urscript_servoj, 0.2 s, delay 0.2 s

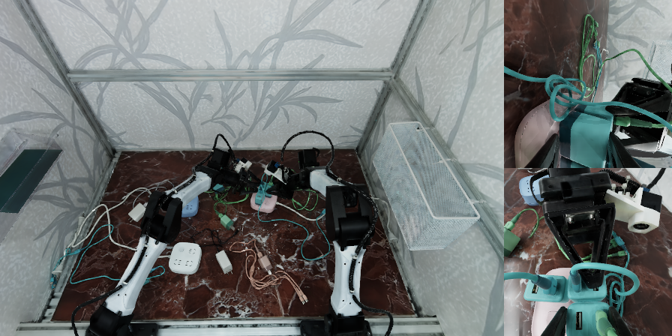R joints 5 124 87 -25 -47 -55, 478 -145 80, 25 75 -61, 95 -31 0, 40. L joints -25 161 136 -22 62 -47, 497 -96 59, -9 -93 -34, -2 -34 94, 45. Camera -113 -64 902, 64 -1 -77, -1 -100 0
servoj([0.0891, 2.1704, 1.5236, -0.4428, -0.8165, -0.9665]) # right
rq_move(146) # right
servoj([-0.4360, 2.8082, 2.3744, -0.3818, 1.0846, -0.8257]) # left
rq_move(132) # left

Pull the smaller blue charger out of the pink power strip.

servoj([0.0878, 2.1264, 1.5735, -0.5728, -0.8129, -0.9709]) # right
rq_move(185) # right
servoj([-0.4371, 2.8265, 2.3504, -0.4350, 1.0472, -0.8222]) # left
rq_move(131) # left
